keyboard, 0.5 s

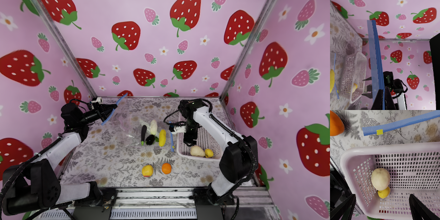R 139 635 315, 6 99 -9, 20 7 98, 85. L -271 489 429, 82 1 57, 0 -100 2, 3. Camera 796, 0 77 64, 100 0 0

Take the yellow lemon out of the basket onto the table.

R> d56 f1 s10 k1 j1 x1 L> x3
